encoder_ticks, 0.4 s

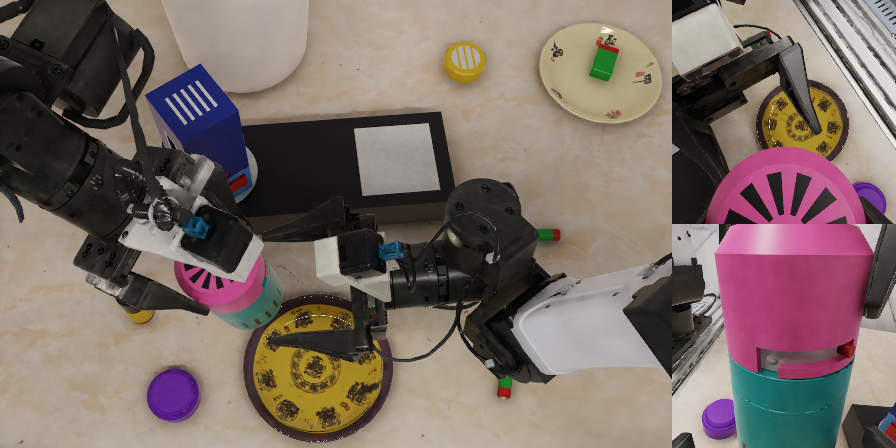R joints 37 104 30 65 -57 -16, 214 33 149, -7 99 -8, 99 8 15, 89. L joints -27 86 78 -72 39 89, 208 82 222, -17 -62 -77, -89 44 -16, 66. Camera 3 -2 745, 41 -2 -91, -1 -100 2
2474,3233,2393,2786,1401,1869,89,1741,3030,2940,1225,2488,3057,66

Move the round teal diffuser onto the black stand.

2508,3265,2433,2785,1444,1889,89,1741,3037,2944,1221,2485,3059,25
